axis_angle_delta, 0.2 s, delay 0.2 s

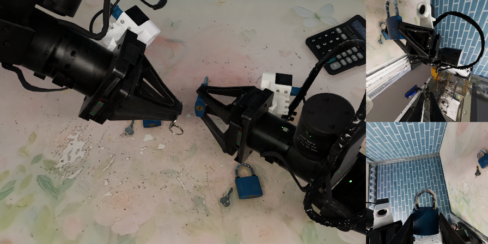R 242 -34 232, 59 81 -7, -13 1 -99, 37. L 163 14 326, -13 -83 -54, -2 -54 84, 9. Camera -117 -12 716, 56 2 -83, 2 -100 -1

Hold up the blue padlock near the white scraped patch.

right position: -0.7 0.2 7.1; rotation: 0.93 -0.30 -0.21 20.3; gripper: 0.0
left position: 1.2 -0.8 0.7; rotation: -0.46 -0.69 0.55 2.3; gripper: 0.3
